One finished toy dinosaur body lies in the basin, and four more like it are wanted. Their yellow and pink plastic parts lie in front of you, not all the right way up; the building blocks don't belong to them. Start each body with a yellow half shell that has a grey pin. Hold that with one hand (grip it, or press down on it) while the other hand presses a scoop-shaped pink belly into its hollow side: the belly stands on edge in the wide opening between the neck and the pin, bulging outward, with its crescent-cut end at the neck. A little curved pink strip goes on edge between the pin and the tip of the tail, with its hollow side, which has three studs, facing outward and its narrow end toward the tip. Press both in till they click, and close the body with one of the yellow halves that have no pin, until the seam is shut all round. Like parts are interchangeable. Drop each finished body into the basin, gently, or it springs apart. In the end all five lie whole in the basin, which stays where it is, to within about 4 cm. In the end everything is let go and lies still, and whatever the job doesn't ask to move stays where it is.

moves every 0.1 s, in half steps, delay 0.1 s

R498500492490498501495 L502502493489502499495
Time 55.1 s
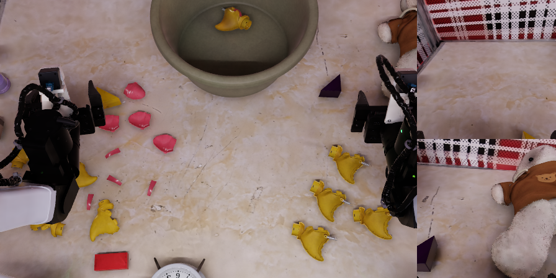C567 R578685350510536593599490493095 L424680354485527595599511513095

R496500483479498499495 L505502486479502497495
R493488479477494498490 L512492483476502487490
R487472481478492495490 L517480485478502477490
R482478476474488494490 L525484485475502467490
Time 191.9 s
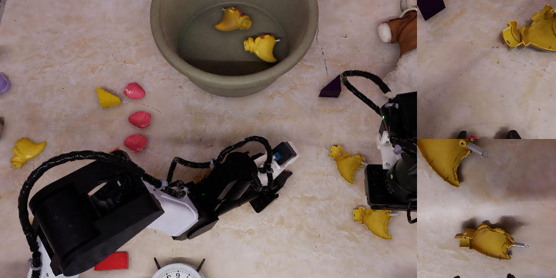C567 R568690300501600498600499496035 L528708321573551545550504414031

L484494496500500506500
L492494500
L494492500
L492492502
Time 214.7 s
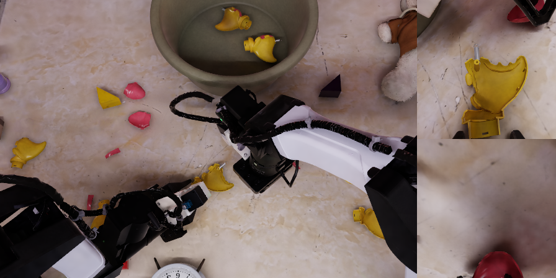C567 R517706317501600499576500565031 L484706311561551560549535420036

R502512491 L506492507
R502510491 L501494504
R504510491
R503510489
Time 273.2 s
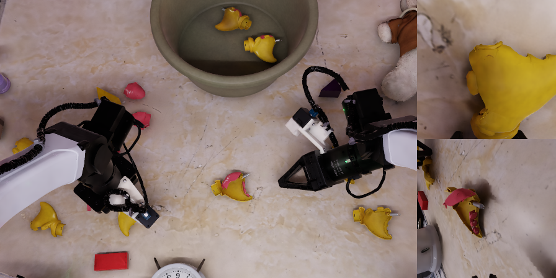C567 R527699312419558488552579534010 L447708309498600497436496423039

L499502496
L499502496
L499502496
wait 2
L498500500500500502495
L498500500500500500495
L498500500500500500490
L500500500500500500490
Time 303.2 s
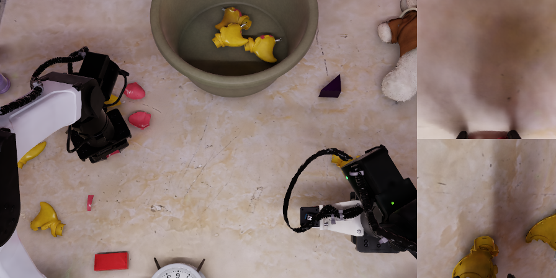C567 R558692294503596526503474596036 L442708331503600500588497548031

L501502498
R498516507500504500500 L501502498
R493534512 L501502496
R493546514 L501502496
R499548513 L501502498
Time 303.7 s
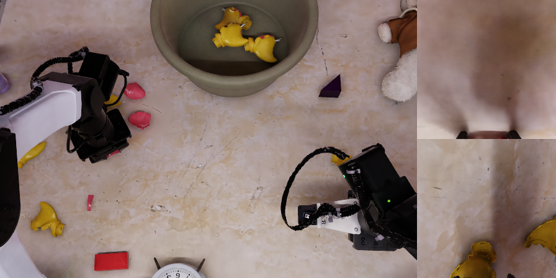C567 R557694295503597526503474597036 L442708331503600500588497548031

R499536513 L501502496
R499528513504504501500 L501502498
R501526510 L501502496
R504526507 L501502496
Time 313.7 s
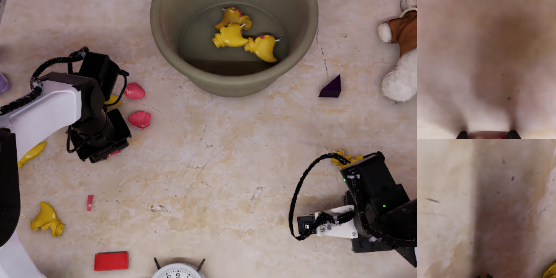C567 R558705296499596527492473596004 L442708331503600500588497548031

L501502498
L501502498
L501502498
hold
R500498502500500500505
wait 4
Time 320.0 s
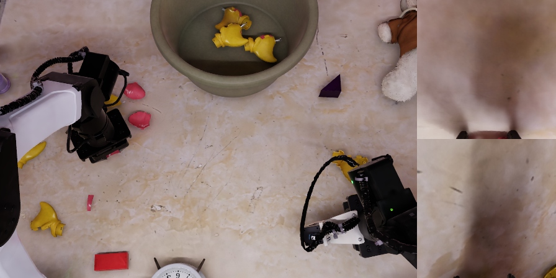C567 R559705294497596527481473594036 L442708331503600500588497548031

R500500500500500500495
R500500500500500500495
R500500500500500500490 L500502498
R500498500500500500490 L500502498
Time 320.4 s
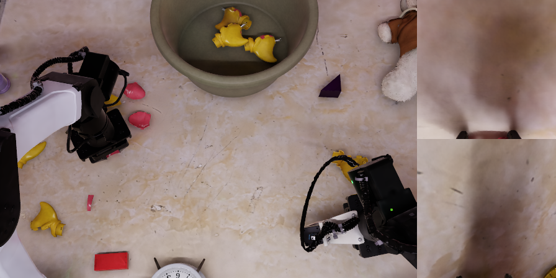C567 R559705294496596526481473594030 L442708331503600500588497548031

R500500500500500500490 L501502498
R500500500500500500490 L501502498
R500498502500500500490
R500500502500500500491
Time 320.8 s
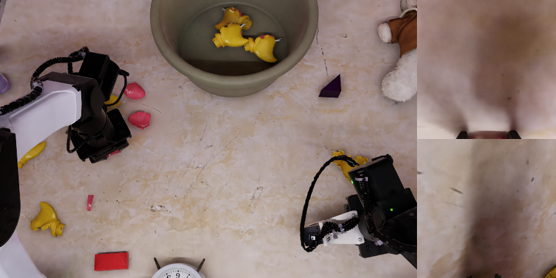C567 R559705294496596526481473594015 L442708331503600500588497548031

R500500500500500500493
R500500500500500500495
R500498500500500500495
L501502498
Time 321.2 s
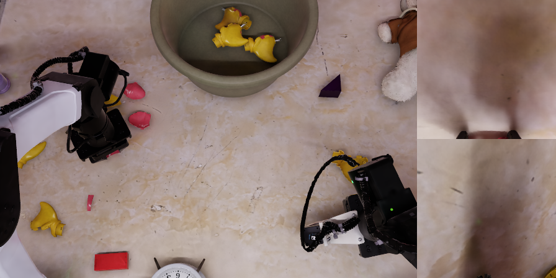C567 R559705294496596526481473594002 L442708331503600500588497548031

L501502498
hold
hold
R500498500500500500505
hold
hold
L500502498
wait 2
L501502498
L501502498
R500498502500500502536 L495480481496510501500
R499498502502500501536 L489456464494520501500
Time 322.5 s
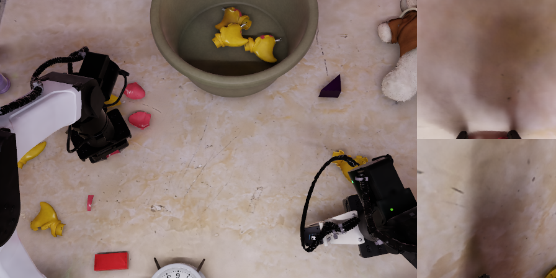C567 R559705294496596526481474595008 L442708331503600500588497548031

R505482486494506500521 L497448445494554501500
R511468468485510498500 L509440436498584500500
R507450478487536507500 L533446444503608497500
R502444491494562516500 L553456449503622497500
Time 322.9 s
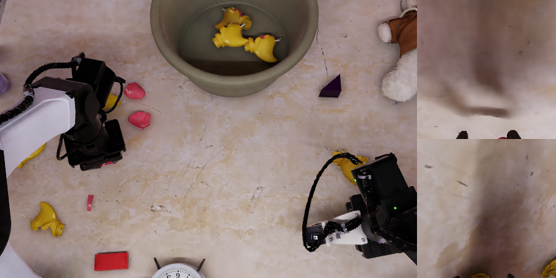C567 R559701293497597524483475595036 L441704323502600496597499526031

R500454494495586522500 L572466457503630497500
R502466493492602527500 L579470462503634497500
R504478491491610529500 L586472466503634497500
R505480495491614531500 L589472469503634495500
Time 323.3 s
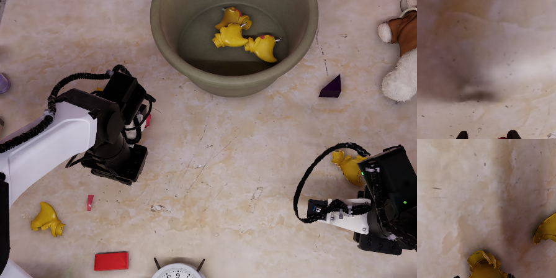C567 R559694293496597525522477595036 L453701315501600494592497462031

R503482497494618533500 L595474474503632495500
R502480500494618533500 L601474483502632493500
R500484500496618534500 L609478489502632493500
R500484500496618534500 L609484489501630496500
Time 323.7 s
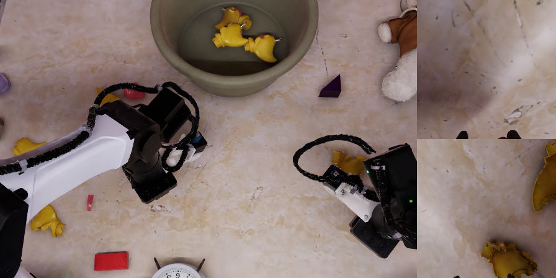C567 R560691293496597523570486570036 L467700310498600494548495412031

R502486501496620534500 L609488489499630496500
R502488501494620534500 L609488489497630497500
R503490503494620533500 L610490493495628497500
R501490504494620533500 L610490493495626497500
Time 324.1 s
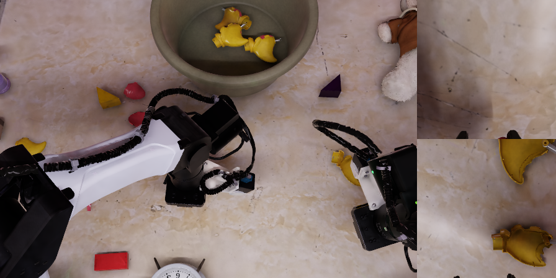C567 R561690292494597523598500522036 L484701308494600495485494401031

R501492506496620532500 L609494499495622497500
R502492508496620534500 L608496502493618498500
R504494509496620534500 L602498511495602497500
R504498507496620534500 L595500517495588495500
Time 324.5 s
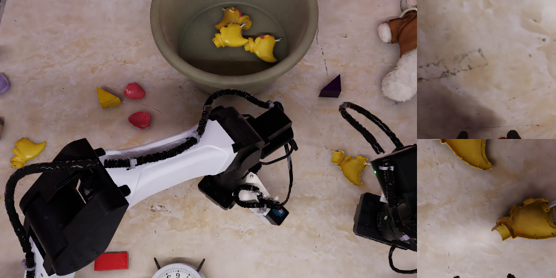C567 R561689292492597523593515467036 L503703309492600497432492427031

R500500515499616535500 L583500525499558494500
R498502523503614536500 L576500532502534491500
R502522518499600529500 L551504524500518492500
R508540506496586524500 L532506513499510494500
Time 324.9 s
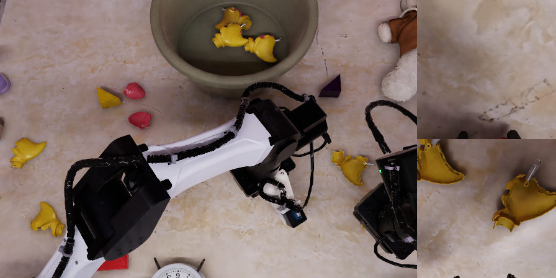C567 R561689292490596526560527424036 L516707315495600499414495449031

R511548495493560512500 L514506499498506499500
R510544491493538506500 L510502498
R508528498498520500500 L510498498
R507516502500512500500 L510498498
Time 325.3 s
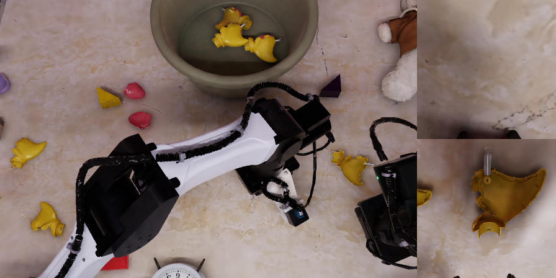C567 R562695290490597524535526410036 L517708315494600499413495451031

R505510505501508498500 L510498498
R505510505501506498500 L510498498
R505510503 L510498498
R507510502 L510498498
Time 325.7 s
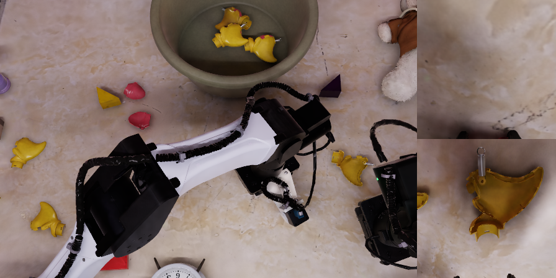C567 R562695290490597524532526409036 L517708315494600499413495451031

R507508502 L510498498
R507504502 L510498498
R505502503 L510498498
R504502501 L510498498
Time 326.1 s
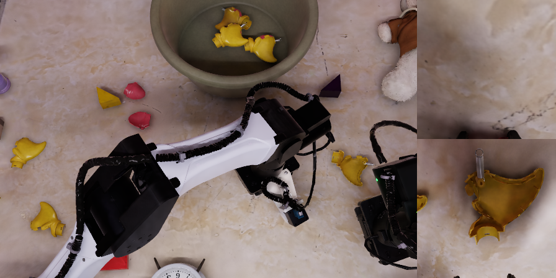C567 R562696291490596525531527409036 L517708315494600499413495451031

L510498498
L508498498
L504498499
hold
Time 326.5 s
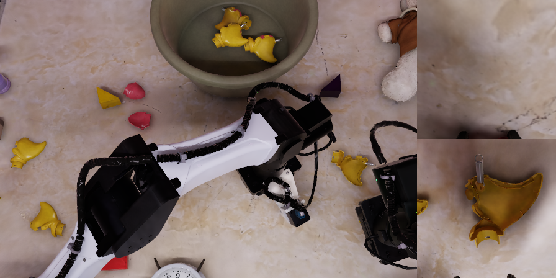C567 R563696291492596525530527409036 L519709315495600499413496452031

hold
hold
R502512501
R507524504
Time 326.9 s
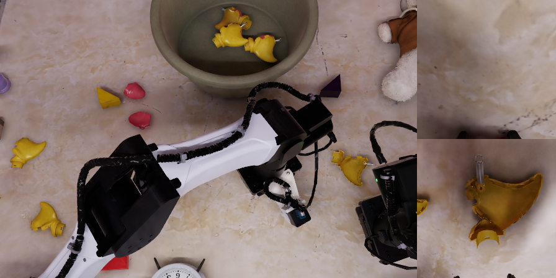C567 R563696291492596525530527409036 L519709315496600499413496452031

R506528507
R501526510
R493516514
R493512514
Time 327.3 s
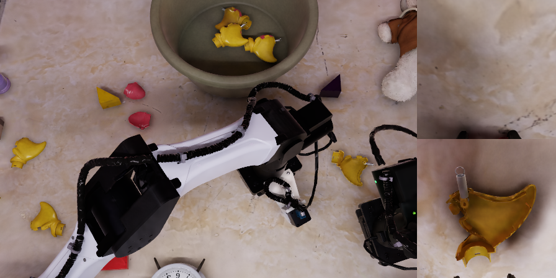C567 R564701290493597523529524407036 L519708315496600499413496452031

R493508514
R493508512
R494510510
R494510508
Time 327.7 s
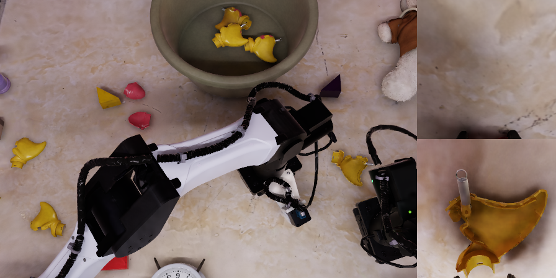C567 R564704292493597524530525408036 L519708315496600499413496452031

R494508508
R494504508
R495502505
R497500503
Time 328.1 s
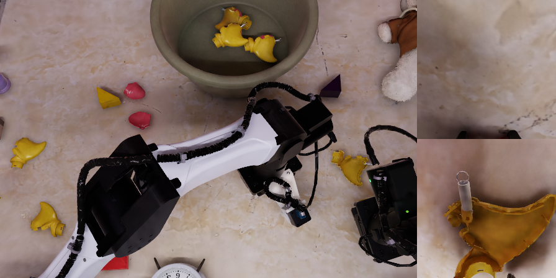C567 R564705292493597524530525408036 L519708315496600499413496452031

hold
hold
hold
hold
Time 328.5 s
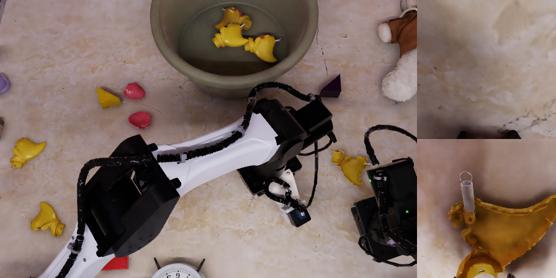C567 R564705293493597525530526408036 L519708315496600499413496452031

R496500499
R496500499
hold
R498500500499500502495
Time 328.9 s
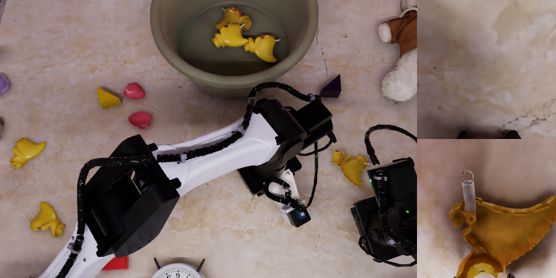C567 R564705293492597525531526408036 L519708315496600499413495452031

R498500500498502500495
R498500500500502500490
R498498500500502500490
R500498502500502500490
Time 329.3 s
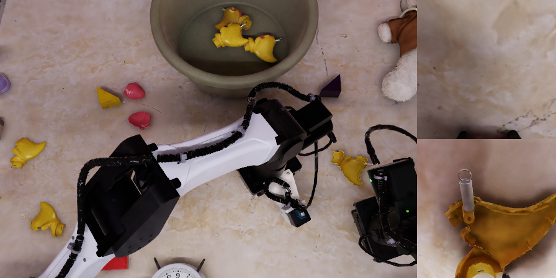C567 R563705292492597524531525408026 L519708315496600499413495452031

R500498502500502500490
R500498502500502500490
R500498502500502500495
R500498502500500500495
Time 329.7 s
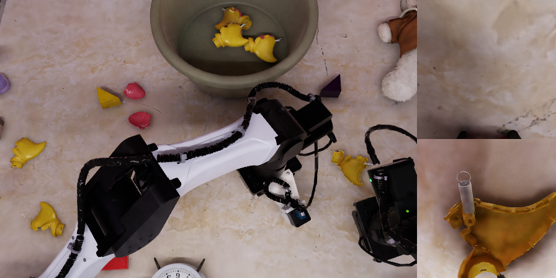C567 R563705292492597524530525408021 L519708315496600499413495452031

R500498502500500500495
R500498502500500500505
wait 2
L500498500500500500514
L502498500500500500514
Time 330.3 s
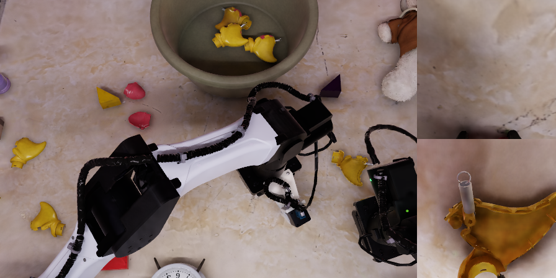C567 R563705293492597524530525408021 L519708315496600499413495452033

L502498500500500500509
hold
hold
hold
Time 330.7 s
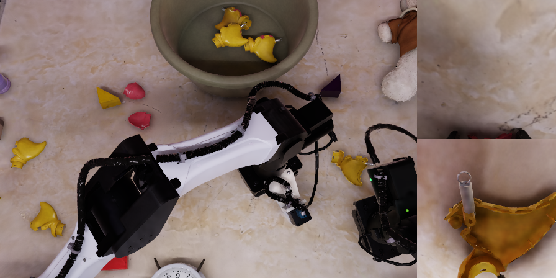C567 R563705293492597524530525408021 L519708315496600499413496452044

L495476503500496500500
L489450507501490498500
L451434519501474498500
L414422528501458496500
R504480499500504498500 L374424540501446496500
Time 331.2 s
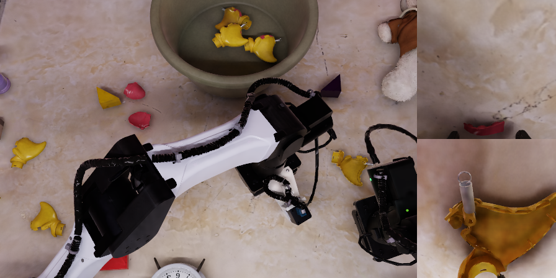C567 R563705293492597524530525408021 L516704316495600498415495448044

R508460498499506496500 L356434544501442498500
R469446516505502497500 L356454542500444498500
R433446529508494500500 L363468539500446498500
R398466528504490499500 L368476540501446498500
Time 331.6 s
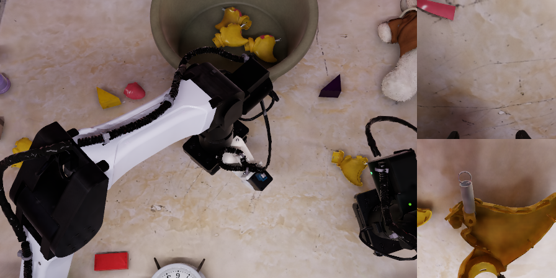C567 R560698295491596526531528409021 L493694323495600497434495425044

R389480528502492500500 L371478545501448498500
R381494526500494498500 L375484552505448495500
R374496532502494500500 L379488559507446494500
R367494538504494499500 L384502571509444494500
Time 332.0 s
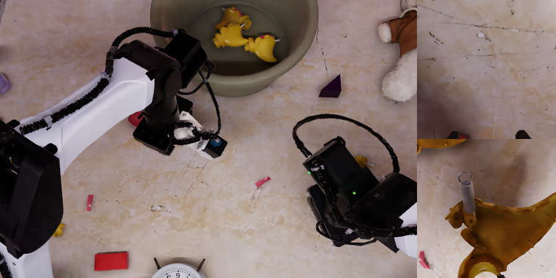C567 R540695298489597522542524413021 L470692331496600495458494410044

R365500536504494499500 L393510585511444493500
R369506535503494497500 L440538581507458494500
R370510533503492497500 L485564578501472498500
R372514534503492497500 L519564557500486498500
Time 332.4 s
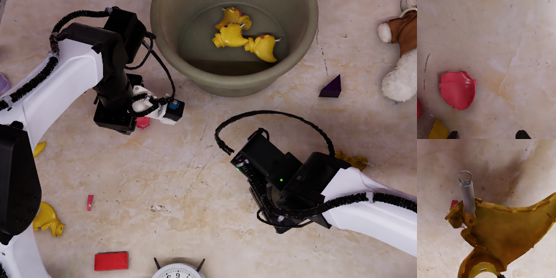C567 R517695303487597520549524416021 L453694343498600497484496401044

R374518532503490497500 L529548534500494498500
R390522530503492497500 L520518515
R402524527504492499500 L516502515505496497500
R425528521506494499500 L511502512503496497500
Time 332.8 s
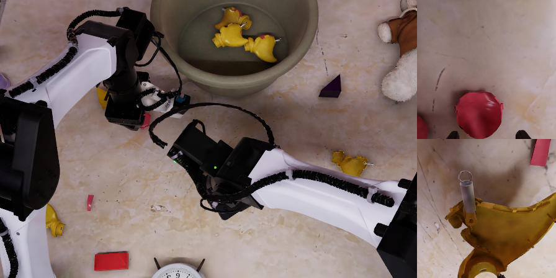C567 R494697309484597520554526420021 L455701348497600494488494401044

R436528518506496500500 L510504508
R465536509503498497500 L510504508
R486540503 L507508504
R502538500500502494500 L507508504
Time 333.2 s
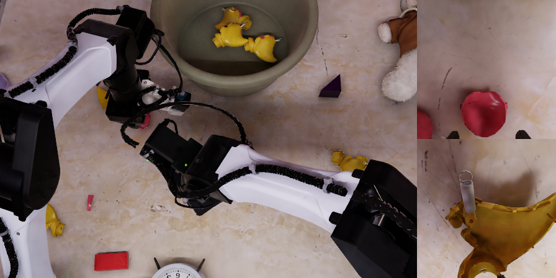C567 R485701312483596520556527422021 L455700348497600495489495401044

R507534496500502494500 L507506504
R509530496500502492500 L505502503
R509526496500500494500 L505500503
R509524496502500493500
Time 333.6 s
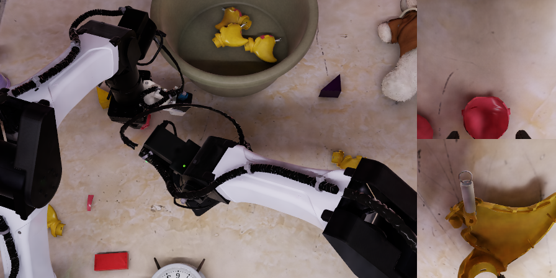C567 R484703312483596520556526422021 L455701349497600496489495401044

R509522496502500493500
R509522496500500494500
R511522495500500494500
R509520496500500494500
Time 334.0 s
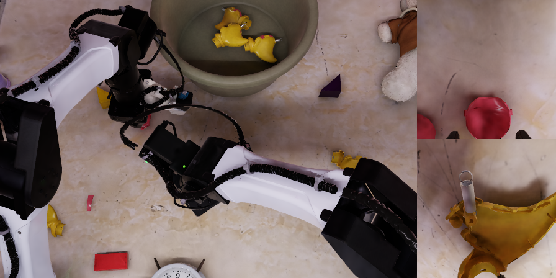C567 R484704312483596520556526422021 L456701349498600496489496401044

R507514496
R501506498
hold
hold
